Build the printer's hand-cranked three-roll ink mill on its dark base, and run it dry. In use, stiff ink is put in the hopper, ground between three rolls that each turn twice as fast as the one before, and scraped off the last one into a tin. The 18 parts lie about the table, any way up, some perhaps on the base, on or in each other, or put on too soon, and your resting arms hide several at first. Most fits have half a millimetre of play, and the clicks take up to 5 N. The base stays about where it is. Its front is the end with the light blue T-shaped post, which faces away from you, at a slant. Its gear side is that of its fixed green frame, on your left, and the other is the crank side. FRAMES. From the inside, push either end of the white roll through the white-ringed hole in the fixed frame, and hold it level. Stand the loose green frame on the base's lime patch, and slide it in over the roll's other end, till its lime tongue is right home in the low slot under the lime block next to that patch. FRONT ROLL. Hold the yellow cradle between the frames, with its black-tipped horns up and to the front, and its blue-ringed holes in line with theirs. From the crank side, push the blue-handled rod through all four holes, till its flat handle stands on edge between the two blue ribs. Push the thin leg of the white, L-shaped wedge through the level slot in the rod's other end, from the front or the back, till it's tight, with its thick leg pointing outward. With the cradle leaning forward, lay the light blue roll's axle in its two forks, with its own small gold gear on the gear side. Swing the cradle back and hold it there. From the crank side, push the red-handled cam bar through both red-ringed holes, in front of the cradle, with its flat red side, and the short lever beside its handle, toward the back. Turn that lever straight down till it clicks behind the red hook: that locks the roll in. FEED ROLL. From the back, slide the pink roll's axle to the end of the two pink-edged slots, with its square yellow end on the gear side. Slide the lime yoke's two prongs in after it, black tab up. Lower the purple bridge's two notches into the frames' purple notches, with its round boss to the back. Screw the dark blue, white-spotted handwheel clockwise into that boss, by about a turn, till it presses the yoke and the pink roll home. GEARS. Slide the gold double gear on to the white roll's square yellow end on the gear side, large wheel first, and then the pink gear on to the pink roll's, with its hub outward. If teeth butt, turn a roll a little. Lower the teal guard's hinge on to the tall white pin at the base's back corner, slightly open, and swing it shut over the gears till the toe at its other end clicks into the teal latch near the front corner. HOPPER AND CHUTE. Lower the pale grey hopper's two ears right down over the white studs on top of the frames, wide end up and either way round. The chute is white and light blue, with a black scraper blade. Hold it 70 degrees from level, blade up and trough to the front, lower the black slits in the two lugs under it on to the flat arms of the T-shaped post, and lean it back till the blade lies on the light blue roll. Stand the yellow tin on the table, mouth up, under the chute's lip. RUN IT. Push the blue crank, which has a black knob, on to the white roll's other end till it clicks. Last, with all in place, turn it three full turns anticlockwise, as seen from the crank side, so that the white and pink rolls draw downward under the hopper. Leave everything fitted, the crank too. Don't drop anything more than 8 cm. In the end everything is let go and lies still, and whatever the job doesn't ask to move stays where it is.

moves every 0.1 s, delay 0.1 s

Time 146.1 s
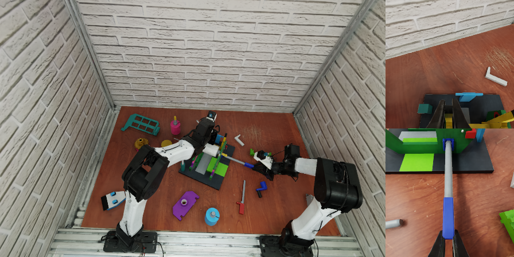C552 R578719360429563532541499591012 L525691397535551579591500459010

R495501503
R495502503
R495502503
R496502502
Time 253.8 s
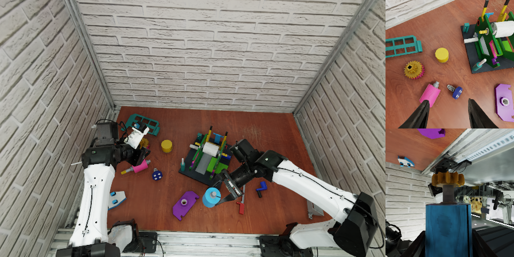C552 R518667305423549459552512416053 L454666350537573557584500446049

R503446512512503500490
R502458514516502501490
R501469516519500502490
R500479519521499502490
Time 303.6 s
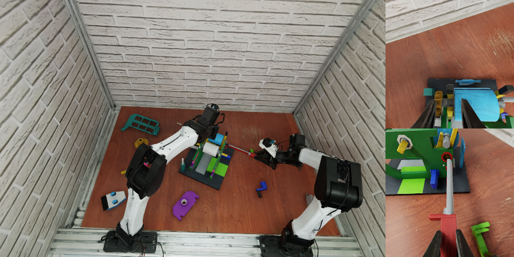C552 R580706369424555535542501591019 L524687395528572564592501460032

L505512510
L503511507
L502507506
L502503507
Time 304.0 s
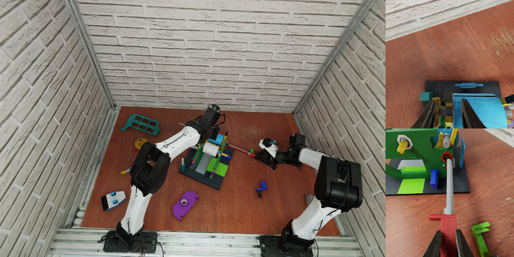C552 R580706369424555535542501591019 L526692397527572563592501460032

L503502508
L503502506
L502504505
L502505505
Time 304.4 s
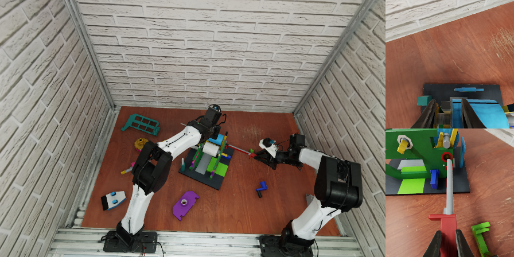C552 R580706369424555535542501591019 L527693399528572564592501460032

L501503504
L501502502
hold
hold
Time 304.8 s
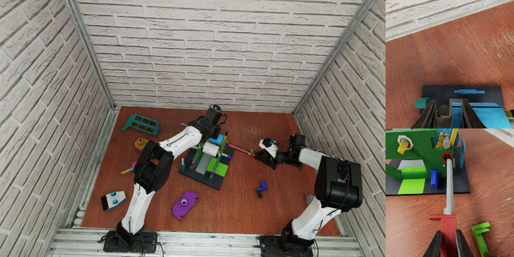C552 R580706369424555535542501591019 L528694400528572564592501460032

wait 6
L499500501500501500468
L499500501500501500468
L499500501500501500487
L502500498500501499492
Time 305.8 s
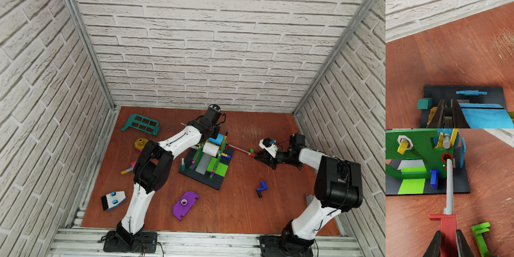C552 R580706369424555535542501591020 L527694400527572564592501460009

L502500499500501500491
L502500499500501500491
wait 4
L499499497503500498491
L497498495506500496491
L495496491511500494491
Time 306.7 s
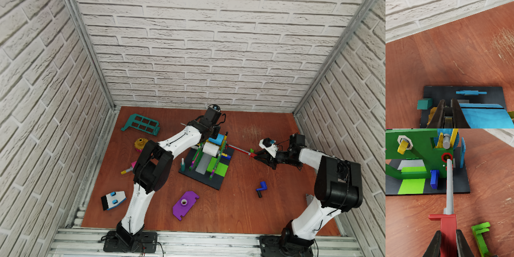C552 R580706369424555535542501591020 L527694400528571565591501459010

L494494489513499494491
L495495492510499496491
R498500500 L494496493509498496491
R497500501 L493497493509498496491
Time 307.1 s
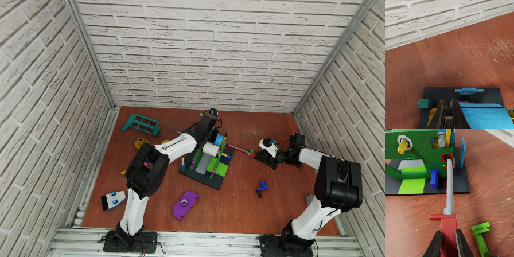C552 R580706369424555535542501591020 L526692397533561572591500458010

R496500501 L493496492509498496491
R496500501 L494497494508498497491
R495501502500499500490 L494497494507498497491
R495501502 L493497493508498497491
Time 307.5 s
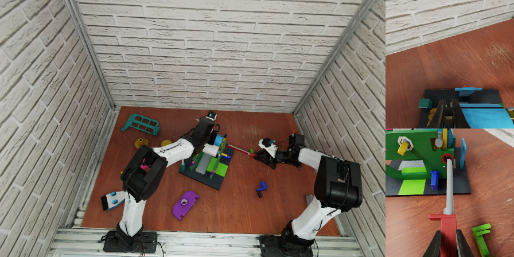C552 R579706369424554534542502591020 L525691395536554576591500458010

R495501502 L493497492508498497491
R496500502 L494498495506498498491
R498500502 L495499497503498499491
R499500502 L496500499
